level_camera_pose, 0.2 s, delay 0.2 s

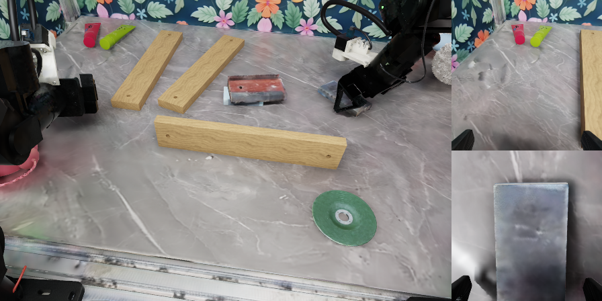R 286 399 533, -21 94 28, 82 1 58, 93. L -298 343 489, -12 32 94, 99 4 12, 92. Camera 419, 2 73 69, 100 -2 0
R571600383479594528582501558093 L426586372488532594599504512092

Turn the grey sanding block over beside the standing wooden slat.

R572600383480594529583500556093
